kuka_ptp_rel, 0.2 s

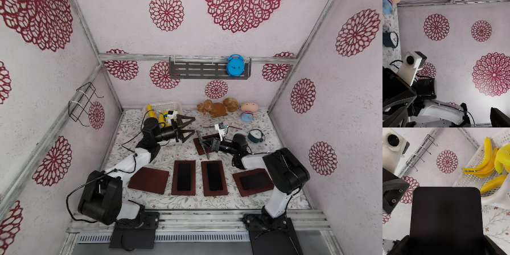R joints 25 104 42 60 -48 49, 340 -3 188, 28 96 -2, 63 -20 -75, 73. L joints -18 80 49 35 52 -91, 328 59 325, 34 -94 5, -6 3 100, 91. Camera -135 67 876, 64 -1 -77, 1 -100 2

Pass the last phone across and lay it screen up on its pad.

R: PTP_REL {A1 0.02, A2 0.03, A3 -0.08, A4 0.22, A5 0.04, A6 -16.51}
R: GRIP(32.3)
L: PTP_REL {A1 -0.21, A2 0.93, A3 5.14, A4 -4.04, A5 -0.20, A6 -0.01}
L: GRIP(91.8)
